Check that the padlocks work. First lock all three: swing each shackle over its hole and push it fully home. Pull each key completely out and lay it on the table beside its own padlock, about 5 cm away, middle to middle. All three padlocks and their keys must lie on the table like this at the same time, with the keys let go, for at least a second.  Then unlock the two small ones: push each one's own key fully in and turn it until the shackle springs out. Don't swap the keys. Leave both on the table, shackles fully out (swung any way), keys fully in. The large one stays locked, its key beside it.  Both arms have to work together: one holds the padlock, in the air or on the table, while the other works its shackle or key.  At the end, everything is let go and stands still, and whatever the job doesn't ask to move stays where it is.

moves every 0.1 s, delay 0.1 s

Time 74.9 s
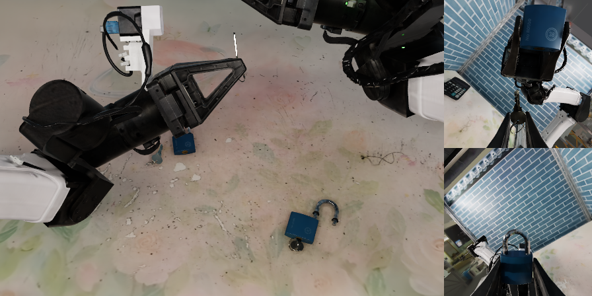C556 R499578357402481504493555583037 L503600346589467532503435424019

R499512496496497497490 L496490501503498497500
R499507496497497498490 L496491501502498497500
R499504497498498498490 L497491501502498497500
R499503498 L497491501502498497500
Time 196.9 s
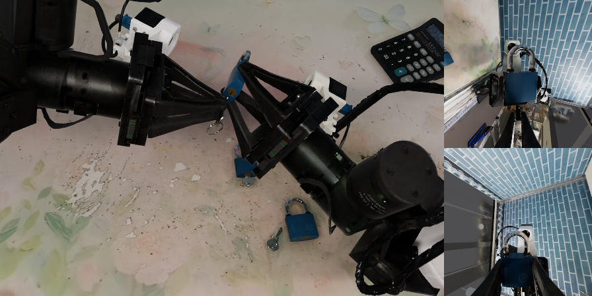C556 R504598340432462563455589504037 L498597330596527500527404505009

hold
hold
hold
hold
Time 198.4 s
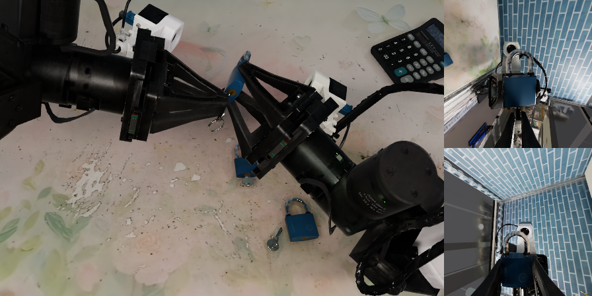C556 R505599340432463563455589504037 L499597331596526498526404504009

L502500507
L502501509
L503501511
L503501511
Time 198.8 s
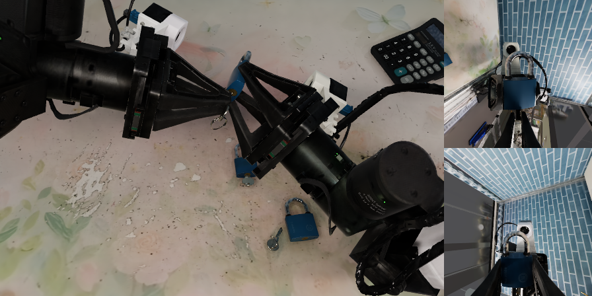C556 R505599340432463563455589504037 L500598333596526497526404505009

L501500511
L499499512
L498499511
L499499509502497500500
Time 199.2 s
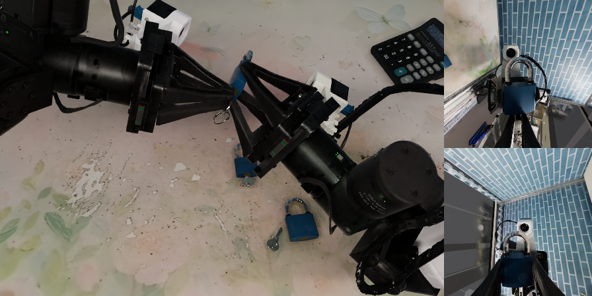C556 R505599341433463564455589504037 L500598334597526495526404505009

R498499498 L501500507502496501500
R498499498 L499500504502495501500
R498499498 L498499502502495501500
R498499498 L497499499502495501500
R498499499 L497499498502495501500
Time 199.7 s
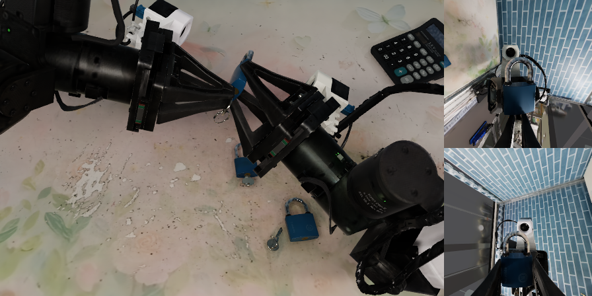C556 R505599341433463564455589504037 L500598334597526495526403504009

R498499499 L497499499502496501500
L497501500501496501500
L497501501501496501500
L497501501501496501500
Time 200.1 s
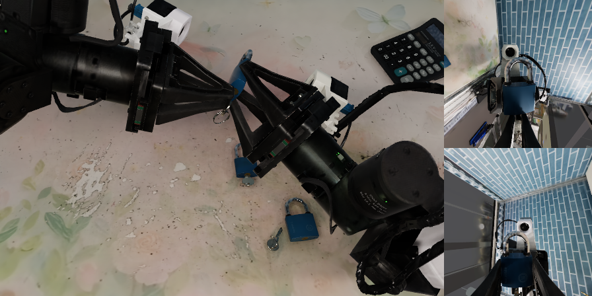C556 R505598340432462563454589505037 L500597334597526495526403504009

L497502501501496501500
R500502501 L498501501501496501500
R500501502 L498501502501497500500
R501501503 L499501503
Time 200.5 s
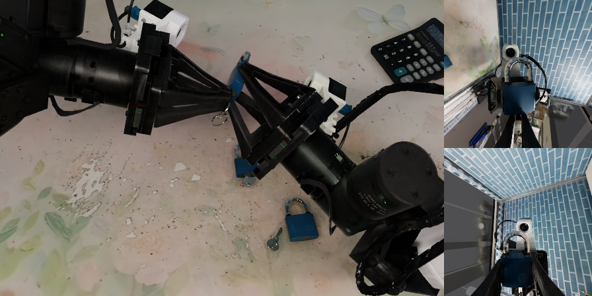C556 R504598340432462562455589504037 L500597333596526497526404504009

R502500503 L499500503
R502499502 L500499502
R502499502 L500499502
R502499502 L500499502
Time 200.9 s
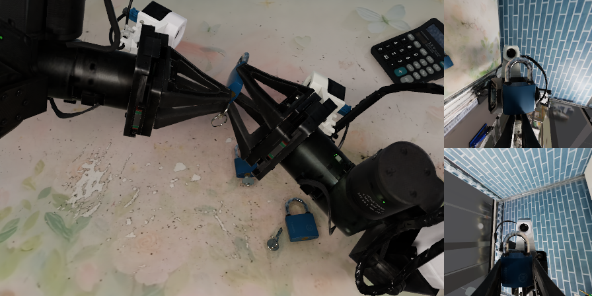C556 R504599340431463562455589504037 L500598333596527498527404504009

R501499501
hold
hold
hold
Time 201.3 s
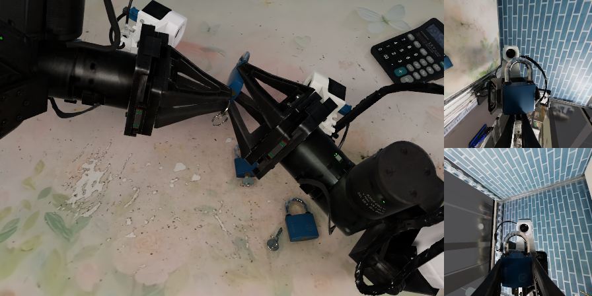C556 R504599340432463563455589504037 L500598333597526499526404504009

hold
L500500501500500500539
L500500501500500500539
L500501499499500501523
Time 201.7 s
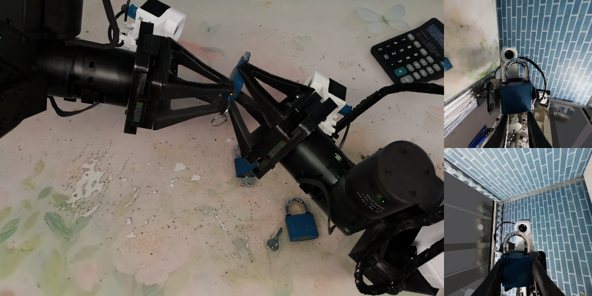C556 R504599341432464564456590503037 L499597334597525500525403503035

R501496498 L501504497
R501495498 L501504496
R501495498 L501504496
R501495498 L501503494498502504500
R501496498 L502503492499502507500
R501496498 L502501490500502510500
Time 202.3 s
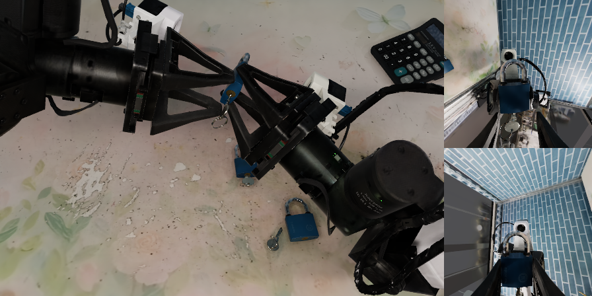C556 R504600341431464563456590503037 L499597335596528501527404503047

R502496499 L503501488501503511500
R502498500 L503505488500504512500
L502509488499504513500
L501510488499504514500
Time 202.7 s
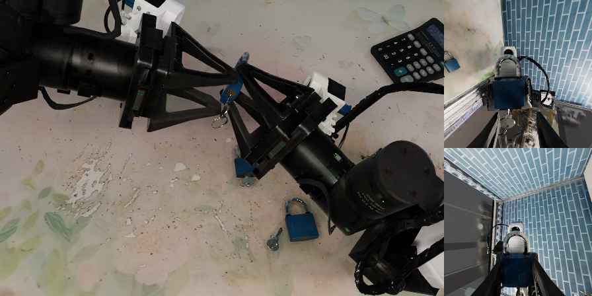C556 R504599340432463563455589504037 L500595332593536501536407499047

L501509489499503511500
L500508491498502507500
L500508494498502504500
L501506495498502503500
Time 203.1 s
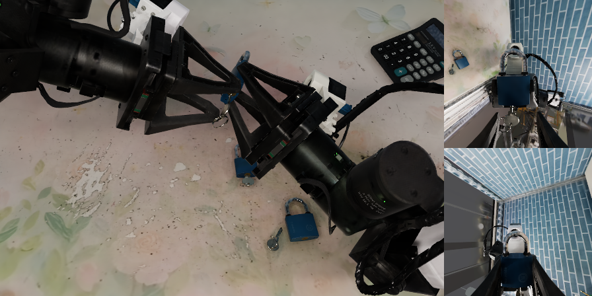C556 R504598340432463563455589504037 L500595331590543501543410498047

L502504495498503502500
L502503495498503501500
L502501496498503500500
L502499496
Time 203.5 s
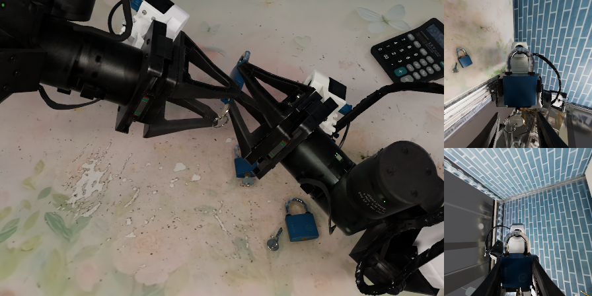C556 R504598340432463563455589504037 L499597331589545500545411499047

L502498496
L502497497
L501498498
hold
